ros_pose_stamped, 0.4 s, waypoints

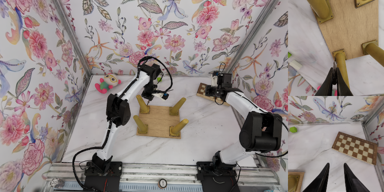R 434 -340 159, 69 -6 -72, -9 -100 0, 35. L 377 43 148, 2 -11 -99, -91 41 -7, 9. Camera -148 75 858, 61 1 -79, 0 -100 -1
right_pose: {position: {x: 0.4343, y: -0.3396, z: 0.1593}, orientation: {x: 0.927, y: -0.041, z: 0.372, w: 0.016}}
right_gripper: {position: 0.0353}
left_pose: {position: {x: 0.3770, y: 0.0430, z: 0.1483}, orientation: {x: 0.540, y: -0.840, z: 0.055, w: 0.020}}
left_gripper: {position: 0.0091}

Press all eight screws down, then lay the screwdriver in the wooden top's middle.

right_pose: {position: {x: 0.4350, y: -0.3391, z: 0.1592}, orientation: {x: 0.927, y: -0.039, z: 0.372, w: 0.009}}
right_gripper: {position: 0.0349}
left_pose: {position: {x: 0.3750, y: 0.0390, z: 0.1503}, orientation: {x: 0.492, y: -0.868, z: 0.057, w: 0.015}}
left_gripper: {position: 0.0000}
